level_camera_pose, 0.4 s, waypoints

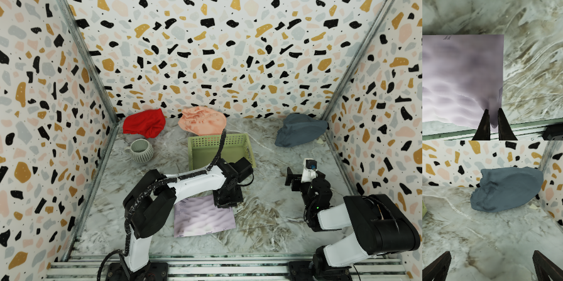R 378 770 489, 8 25 97, 100 -7 -7, 94. L 80 804 351, 16 99 0, 98 -16 10, 9. Camera 881, 1 77 64, 100 -1 0
R595693372508525597600493493094 L520701338516599500598484510009

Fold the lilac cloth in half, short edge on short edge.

L497683336543590503590457508000
